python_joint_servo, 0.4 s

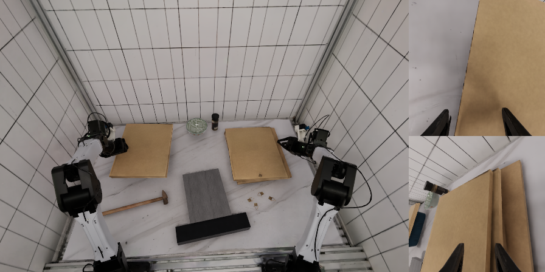R joints -20 132 94 -11 -52 11, 554 -373 86, 65 59 -47, 12 -70 -70, 39. L joints 17 118 90 -33 13 -1, 493 415 101, 53 -8 -84, 19 -96 21, 59. Camera -113 1 919, 65 1 -76, 2 -100 0
right.servo_j([-0.355, 2.308, 1.648, -0.196, -0.902, 0.198])
right.gripper.move(0.039)
left.servo_j([0.298, 2.051, 1.578, -0.578, 0.229, -0.021])
left.gripper.move(0.059)

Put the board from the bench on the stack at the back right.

right.servo_j([-0.335, 2.212, 1.607, -0.305, -0.898, 0.224])
right.gripper.move(0.024)
left.gripper.move(0.060)
